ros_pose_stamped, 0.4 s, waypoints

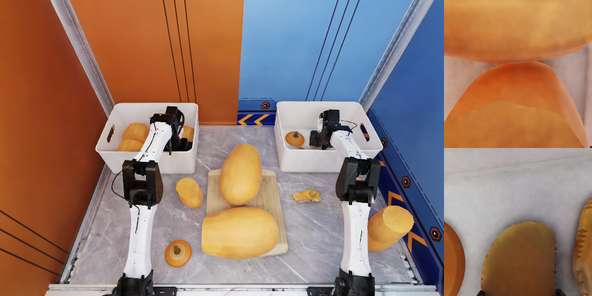R 633 -378 29, 57 -7 -82, -14 -99 -1, 48. L 528 253 66, 22 -1 -98, -10 -99 -1, 93. Camera -129 57 873, 65 1 -76, 0 -100 -1
right_pose: {position: {x: 0.6327, y: -0.3784, z: 0.0288}, orientation: {x: 0.952, y: -0.070, z: 0.299, w: 0.017}}
right_gripper: {position: 0.0485}
left_pose: {position: {x: 0.5279, y: 0.2533, z: 0.0655}, orientation: {x: 0.993, y: -0.051, z: 0.110, w: 0.002}}
left_gripper: {position: 0.0929}

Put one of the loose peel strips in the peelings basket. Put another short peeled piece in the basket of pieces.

right_pose: {position: {x: 0.6453, y: -0.3768, z: 0.0385}, orientation: {x: 0.941, y: -0.068, z: 0.331, w: 0.024}}
right_gripper: {position: 0.0058}
left_pose: {position: {x: 0.5344, y: 0.2540, z: 0.0663}, orientation: {x: 0.991, y: -0.051, z: 0.123, w: 0.000}}
left_gripper: {position: 0.0932}
